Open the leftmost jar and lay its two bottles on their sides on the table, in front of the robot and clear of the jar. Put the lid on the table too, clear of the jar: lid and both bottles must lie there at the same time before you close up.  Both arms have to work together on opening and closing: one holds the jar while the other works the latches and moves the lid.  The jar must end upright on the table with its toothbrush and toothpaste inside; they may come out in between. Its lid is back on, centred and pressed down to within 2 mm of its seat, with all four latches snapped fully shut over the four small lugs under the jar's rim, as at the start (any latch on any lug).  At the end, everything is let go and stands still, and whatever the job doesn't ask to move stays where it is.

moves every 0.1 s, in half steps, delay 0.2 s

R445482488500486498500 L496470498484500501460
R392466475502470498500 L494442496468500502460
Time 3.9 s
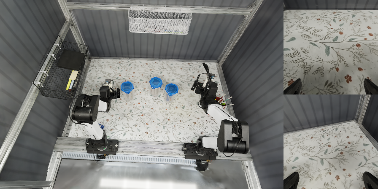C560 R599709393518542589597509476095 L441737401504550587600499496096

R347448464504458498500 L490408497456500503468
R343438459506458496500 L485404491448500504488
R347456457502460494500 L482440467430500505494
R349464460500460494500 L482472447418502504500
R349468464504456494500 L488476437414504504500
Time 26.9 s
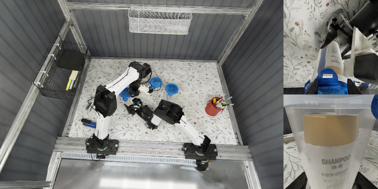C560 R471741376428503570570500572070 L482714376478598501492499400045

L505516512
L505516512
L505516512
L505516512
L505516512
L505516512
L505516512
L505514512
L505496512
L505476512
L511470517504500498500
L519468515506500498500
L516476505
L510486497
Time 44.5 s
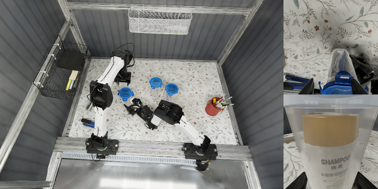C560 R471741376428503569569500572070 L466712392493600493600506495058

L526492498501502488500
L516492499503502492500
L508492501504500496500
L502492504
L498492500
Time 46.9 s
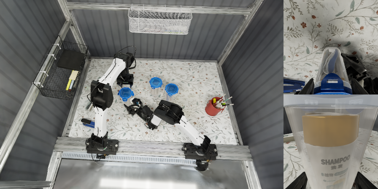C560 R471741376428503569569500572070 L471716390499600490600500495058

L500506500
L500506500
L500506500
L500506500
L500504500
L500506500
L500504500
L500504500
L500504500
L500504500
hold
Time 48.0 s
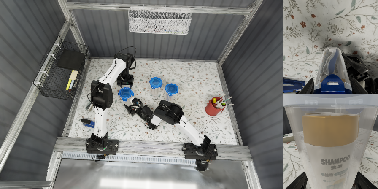C560 R471741376428503569569500572070 L470717390499599489600500494058

hold
hold
hold
L500500500500500500460
L500500500500500500460
L500500500500500500461
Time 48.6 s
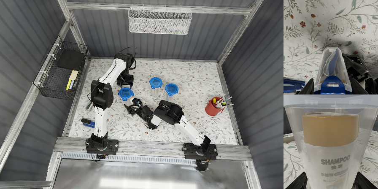C560 R471741376428503569569500572070 L470717390499599489600501494040

L498500498500500500469
L498500498500500500469
L498500498500500500469
L498498500514500499490
L498498504530500498490
L501498508542498497490
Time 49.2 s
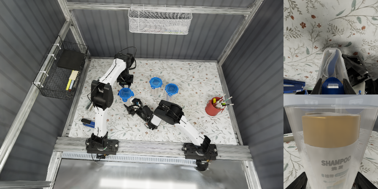C560 R471741376428503569569499572070 L470717390499599490600500494033

L501498512548498497490
L503498516550498497490
L503498518552498496490
L505498520552498496490
R502500504 L505498520552496496490
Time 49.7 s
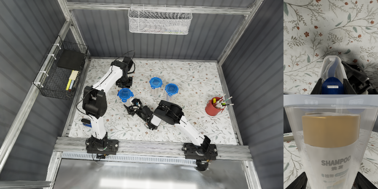C560 R471740375428503569569497572070 L470716390502598518600499493033

R502500504 L505500518538496497490
L503500516522496498490
L503502512510496499490
L501502508506496500490
L500504506504496500490
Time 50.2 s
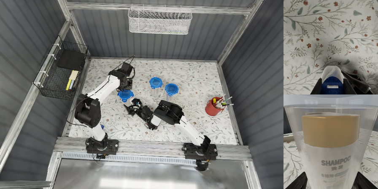C560 R471741375428503569569499572070 L470716391503593537600500493033

L498504506504496500490
L498502506
L498502504
L498502504
L498502504
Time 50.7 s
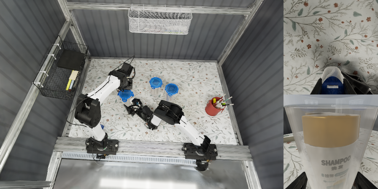C560 R471741375428503569569500572070 L470716391503592538600500493033

L498502504
L500502504
hold
hold
hold
hold
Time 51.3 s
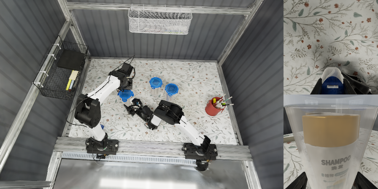C560 R471741375428503569569500572070 L470716391502592539600500493033

R500500502502502498514 L500482502502498500540
R500500500502502498511 L500464502502498500540
R496500504502502498509 L500446502502500500540
R490500501 L502426504502500500527
R488500499 L503434488490472495522
R490502499 L501456462471442490510
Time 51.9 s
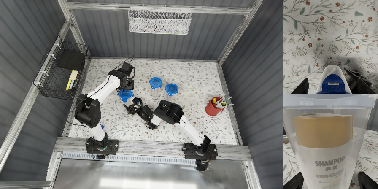C560 R471740377429502570570500571080 L470712391502592538600500495087

R492506497 L500482438455420487500
R492508495 L495494422447408486500
R492508495 L494494412443400484500
R492508495 L498488410443398482500
R492508495 L499484430457424487500
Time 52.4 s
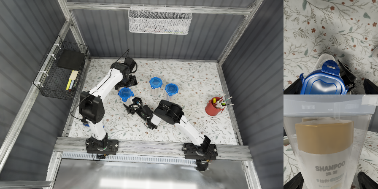C560 R471739377429502570570500571080 L471709385497598518593496537096

R494510494 L501482450473452490500
R496510494 L498480468486476495500
R496510494 L499480482492488495500
R498508496 L497478486494494496500
R498506496 L497478490496496496500
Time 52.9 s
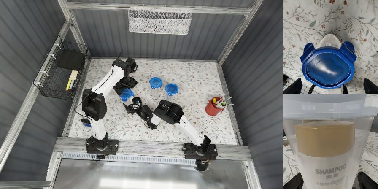C560 R471740377429502570570500571080 L472710377498600501577501564096

R500504498 L498482494
R500504498 L498490496
L498494496
R500504498 L500496498
R500504498 L500496502
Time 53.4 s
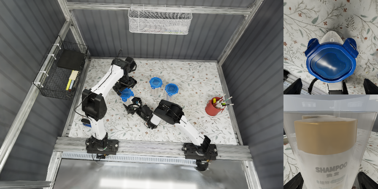C560 R471740377429503570570499571080 L471708376500600499576501565096

R500504498 L500496502
L500498502
hold
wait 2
R500502498500500500460
R500502498500500500460
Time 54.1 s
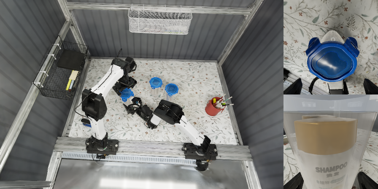C560 R471740377429503570570499571080 L471708376500600498576501565096

R502502500500500500460
R502502500500500500460
R502502500500500500460
hold
hold
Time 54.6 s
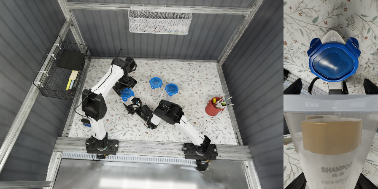C560 R470740377428503570570499572071 L471708376500600499576501565096

hold
hold
hold
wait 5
L495514508
L491526515500504500500
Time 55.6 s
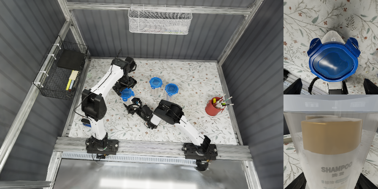C560 R470740377428503570570499572071 L471707376500600499576501565096

L491536515
L497538512
L503534510
L505530510
L505518510
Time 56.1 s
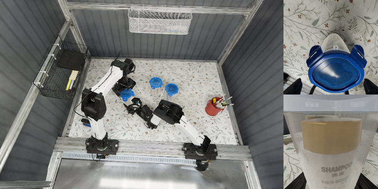C560 R470740377428503570570499572071 L470713376499600498576502565096

L503510508
L502504506
L502504504
L502504502
L500504502
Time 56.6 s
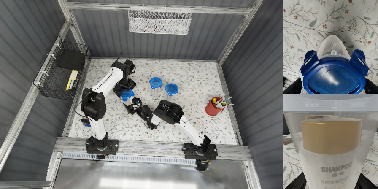C560 R470740377428502570570499572071 L470715377500600499576500565096

hold
hold
hold
hold
hold
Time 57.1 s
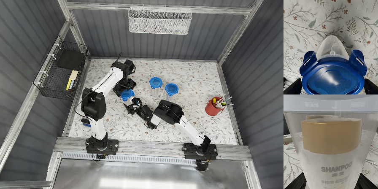C560 R470740377428502570570499572071 L470715378500600500577500564096

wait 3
L500504500500498502460
L500502500500498502460
L500502500500498502460
L500502500500498500460
L500502500500500500460
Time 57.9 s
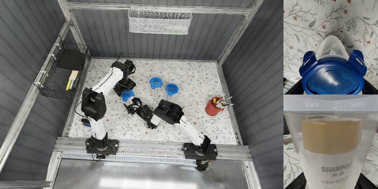C560 R470740377428502570570499572071 L470715378500600500577500564086

L500484500
L500466500
L498438502
L496416506
L462430533498502502490
L426456553494504502490
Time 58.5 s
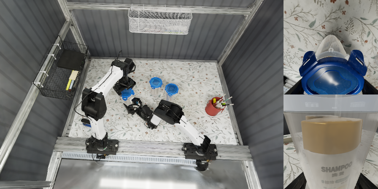C560 R470740377428502570570499572071 L471708379501600502577498564086

L397494573490508505490
L393514580490514505490
L411544572494518502490
L424566567498518500490
L440590560500516500490
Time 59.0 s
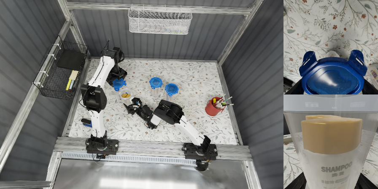C560 R470740377428502570570499572071 L453707395500600499576501565086

L448610562502512500490
L458624559504510500490
L464626559508508497490
L477620550510508497490
L487614543512506497490
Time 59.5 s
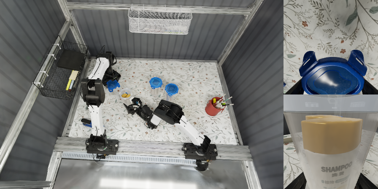C560 R470740377428502570570499572071 L442730403499600494578504562086

L498582532512514497490
L502554528512522497490
L502528528512530497490
L502520524510536497490
L501522516506538498490
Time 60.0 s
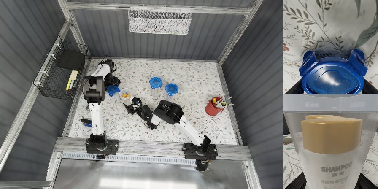C560 R470740377428502570570499572071 L440746406499600497583502556086

L503526508502536498490
L502524504500526498490
L502522502498518498490
L502520500498510498490
L502518500498506498490
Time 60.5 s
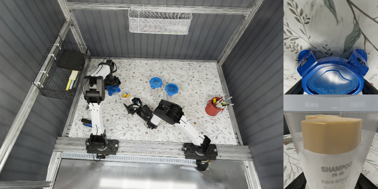C560 R470740377428502570570499572071 L440747408500600500591500542086

L502516498
L502514498
L502512498
L502510498
L502506498
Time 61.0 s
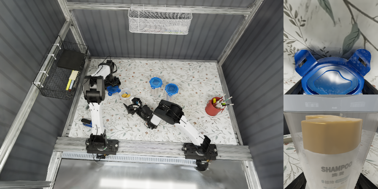C560 R470740377428502570570499572071 L440749408500600500592500540086

hold
hold
hold
hold
L500474500500500500514
L500450500500500500511
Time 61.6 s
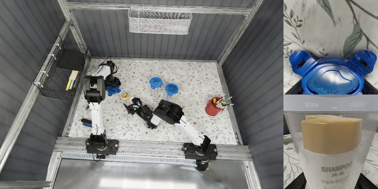C560 R470740377428502570570499572071 L440750408500600499592501539086

L500428498500500500510
L502408504
L512372495506494500500
L521340483506486500500
L536308469508480499500
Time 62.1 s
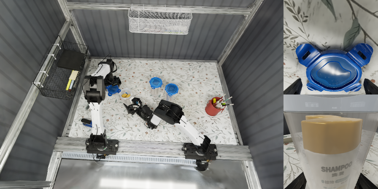C560 R470740377428502570570499572071 L440744407499600496592502539096

L545290459508474501500
L568312433506472500500
L578344408502472500500
L582398388498476500500
L584432388498478500500
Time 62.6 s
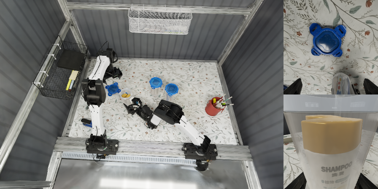C560 R470740377428502570570499572071 L448715402500600500587501549096

L584460388500480500500
L585472398504480500500
L586474406508480497500
L588472416514480497500
L561470448514482495500
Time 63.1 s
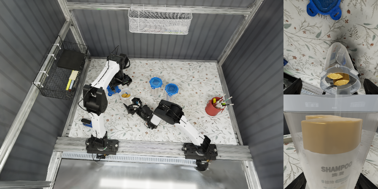C560 R470740377428502570570499572071 L466711379497600493584506553096

L533470478514484495500
L508472499514484495500
L498474504512488495500
L498474500510492495500
L498470500510494495500
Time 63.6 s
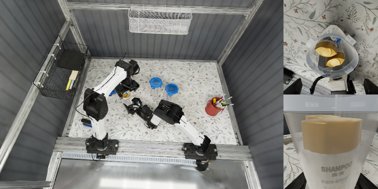C560 R470740377428502570570499572071 L474711373498600495582505557096

L498472500510494497500
L498480500508496497500
L500492502
hold
hold
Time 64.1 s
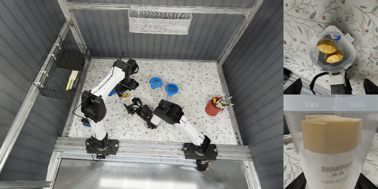C560 R470740377428502570570499572071 L474707372500600499580500560096

hold
L498504504496534502460
L494506506492566503460
L491506509488594505460
L489510509486610505478
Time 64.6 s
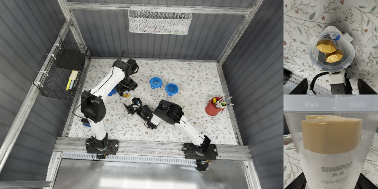C560 R470740377428502570570499572071 L474707373501600500585500553057

L488514505482618507488
L486514503482622507500
L486512505482622507500
L484512505482622507500
L482512505480624507500
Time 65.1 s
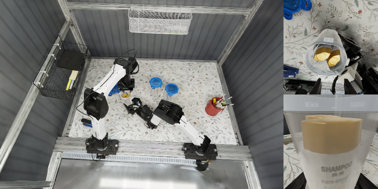C560 R470740377428502570570499572071 L473708375496600495599503490036

L482512505480624507500
L484514505480624507500
L484514505480624507500
L486514503480624505500
L490514505480624505500
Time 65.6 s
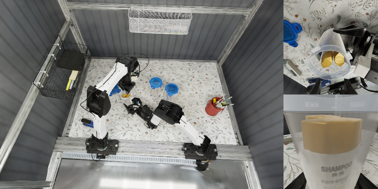C560 R470740377428502570570499572071 L471709377488599493569503428036

L492522503478602506500
L490530503478578506500
L492542501482550505500
L494550496486532503500
L496548494488518503500
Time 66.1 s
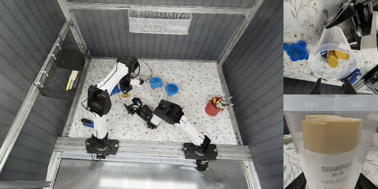C560 R470740377428502570570499572071 L469710378482598494522498403036

L498540498492512501500
L502526502496508498500
L500520500496506498500
L500514498496506498500
L500512498494504500500
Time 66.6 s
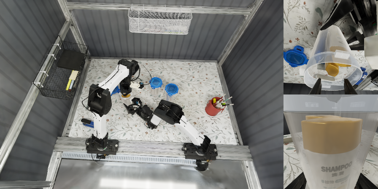C560 R470740377428502570570499572071 L468716377480598492516496401036

L500510496494504500500
L500510496494504500500
L500508496494504500500
L500508496
L500508496
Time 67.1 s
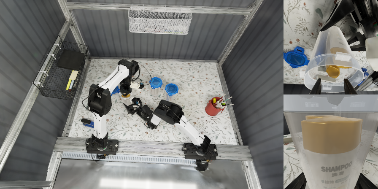C560 R470740377428502570570499572071 L468716378480598493515496401036

L500508496
L498506496
L498502498
hold
hold
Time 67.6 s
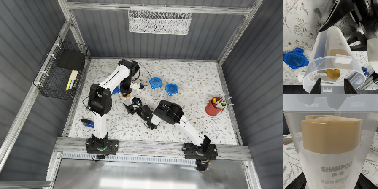C560 R470740377428502570570499572071 L468717378480598491514494401036

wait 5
L502502500
L504506500
L502512500
L500520498
L502522500
L504520504
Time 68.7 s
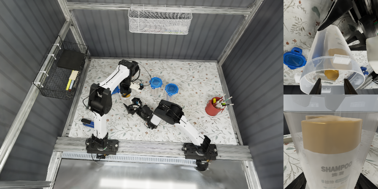C560 R470740377428502570570499572071 L467718376478597489514492401036

L505518508506500498500
L504520506
L504514506
L504506504
L504502502
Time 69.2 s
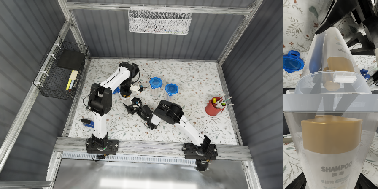C560 R470740377428502570570499572071 L467722377479597490514493401036

L504502502
L504502502
L504502502
L504502502
hold
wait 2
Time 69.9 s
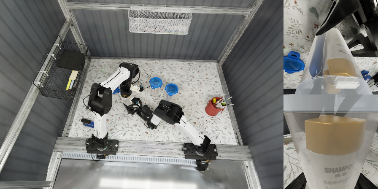C560 R470740377428502570570499572071 L467723377479597490514493401036

hold
hold
L500498502500498498465
L500498502500498498465
L502498502502500498475
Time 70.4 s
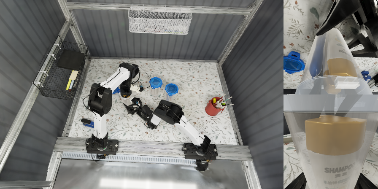C560 R470740377428502570570499572071 L467723377479597491514493401026

L502498502500500498475
L502498502502500498475
L506476502
L508454503
L510422501510500495490
L510398501517498491490
L505386492527498488490
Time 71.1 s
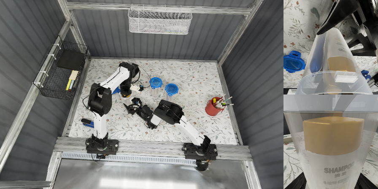C560 R471740377428502570570499572071 L468719377480598491514494401026

L505370486535498486490
L500360474541500483490
L494360466543500481490
L487372455541500481490
L480380445539498483490
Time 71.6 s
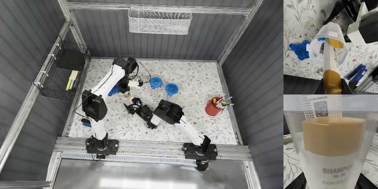C560 R471740377429502570570499571071 L467698374487599509514511402026

L483422457525498490490
L486460475512498497490
L493492492
L498504502
L498504504
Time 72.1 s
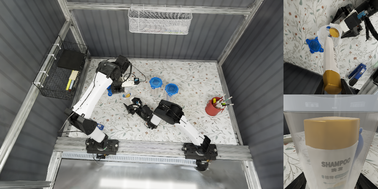C560 R471740377429502570570499571071 L465683366497597525515525404026

L498504504
L498502504
hold
hold
L500496502
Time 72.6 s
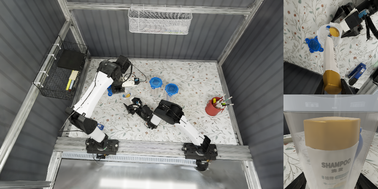C560 R471740377429502570570499571071 L465684366495597524516525404026

L500496502
L500496502
L502496500
L484502501505476482507
L466510502509450463500
L456520499513430449500
L458516501518420439500
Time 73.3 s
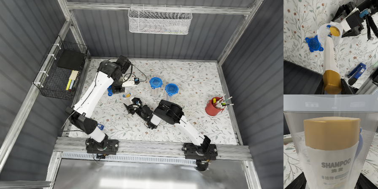C560 R471740377429502570570499571071 L463685366496597524524525406026

L474520508521420432500
L481530515523420430500
L481572521523422430500
L480604525523424432500
L486628529526428434500
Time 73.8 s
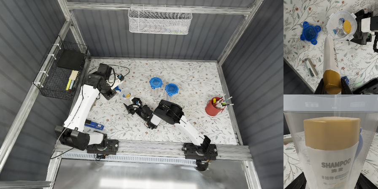C560 R471740377429502570570499571071 L450695363511593534575515436026

L493628541530430436500
L501610544534440444500
L501590546537448451500
L505556538536466465500
L504534528532482476500
